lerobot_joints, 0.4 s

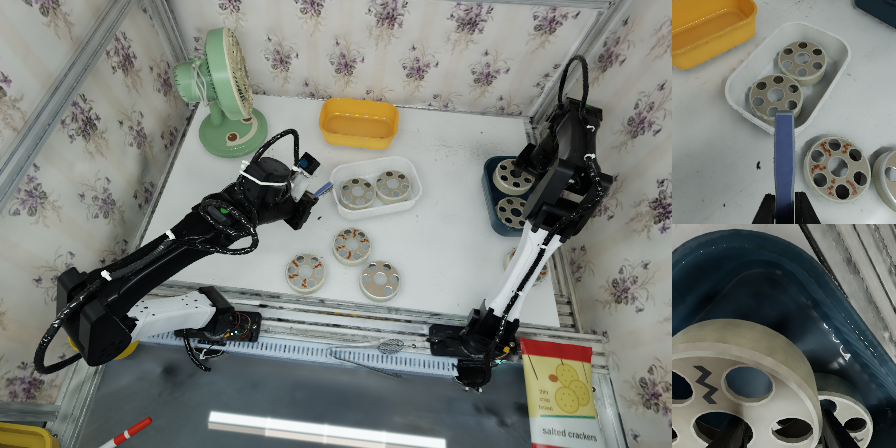R joints -22 134 123 -77 2 17, 429 -472 84, 5 -3 -100, -62 -79 -1, 40. L joints -41 59 49 -28 2 0, 247 91 209, 59 -51 -62, -65 -76 0, 10. Camera -196 8 894, 49 3 -87, 7 -100 0
{"right_j1.pos": -22.3, "right_j2.pos": 133.5, "right_j3.pos": 122.8, "right_j4.pos": -76.9, "right_j5.pos": 2.2, "right_j6.pos": 17.0, "right_grip.pos": 45, "left_j1.pos": -40.8, "left_j2.pos": 59.3, "left_j3.pos": 48.9, "left_j4.pos": -27.8, "left_j5.pos": 1.8, "left_j6.pos": 0.4, "left_grip.pos": 11}

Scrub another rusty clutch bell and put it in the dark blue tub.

{"right_j1.pos": -22.0, "right_j2.pos": 135.2, "right_j3.pos": 123.5, "right_j4.pos": -76.2, "right_j5.pos": 1.4, "right_j6.pos": 16.2, "right_grip.pos": 0, "left_j1.pos": -40.8, "left_j2.pos": 59.3, "left_j3.pos": 48.9, "left_j4.pos": -27.8, "left_j5.pos": 1.8, "left_j6.pos": 0.5, "left_grip.pos": 0}
